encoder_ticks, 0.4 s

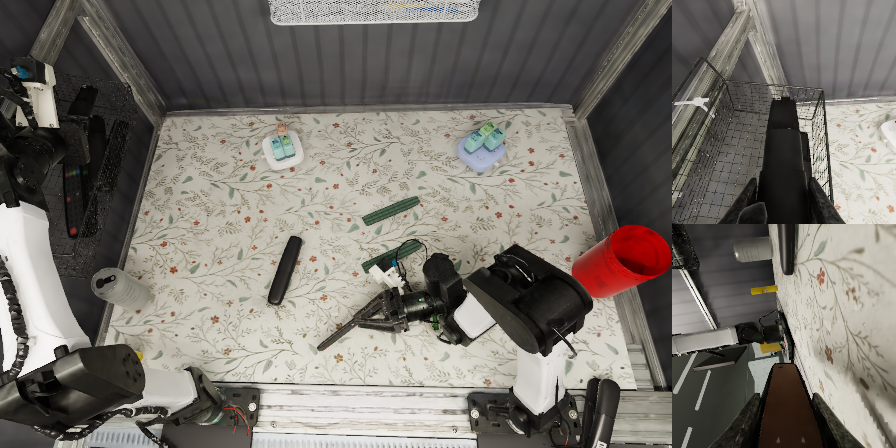R joints 34 116 23 70 -66 73, 166 -1 52, -21 96 -15, -8 -17 -98, 35. L joints 28 89 102 -43 13 22, 417 478 378, 85 19 -50, 8 -97 -23, 33. Camera -1 -3 868, 42 7 -90, 2 -100 -6
2432,3370,2304,2839,1295,2882,35,2365,3066,3214,1556,2201,2301,33

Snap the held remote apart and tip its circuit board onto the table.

2435,3337,2297,2806,1274,3028,0,2370,3045,3155,1620,2172,2282,0
